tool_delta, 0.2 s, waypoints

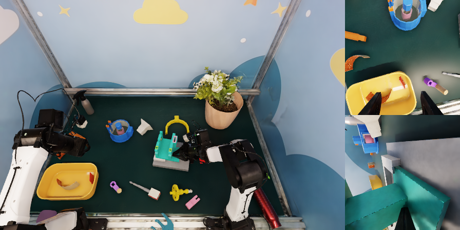R 13 856 438, -85 51 15, 49 86 -12, 0. L -372 667 376, 10 91 41, 97 1 -26, 55. Camera 898, 0 77 63, 100 0 0

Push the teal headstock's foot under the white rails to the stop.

R506490511500503498500 L500500500500500500501
